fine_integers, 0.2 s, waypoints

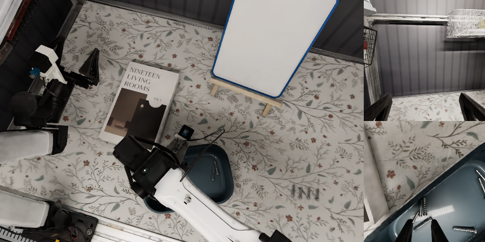R 235 46 63, 35 -8 -93, -27 -96 -1, 24. L 421 338 229, 96 -13 26, -13 -99 -2, 90. Camera 136 -5 750, 31 8 -95, 27 -96 0
23461,4575,6303,30270,-4156,5638,2382,42118,33847,22942,18533,-1471,24235,8960

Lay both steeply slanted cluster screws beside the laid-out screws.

23477,4552,3487,30295,-4412,5679,1946,42116,33858,22963,18527,-1469,24244,8960
